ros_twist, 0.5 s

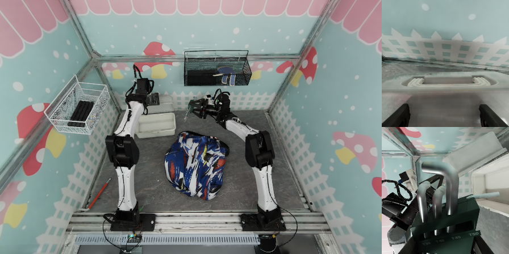R 543 30 243, 31 95 -8, -5 -7 -100, 51. L 607 284 236, 75 9 -66, 12 -99 -1, 78. Camera -111 43 881, 62 -1 -78, 0 -100 1

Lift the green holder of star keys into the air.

right_twist: {linear: {x: -0.025, y: 0.049, z: 0.052}, angular: {x: 0.18, y: -0.64, z: 0.14}}
right_gripper: {position: 0.009}
left_twist: {linear: {x: 0.025, y: -0.003, z: 0.045}, angular: {x: 0.03, y: -0.28, z: -0.05}}
left_gripper: {position: 0.079}
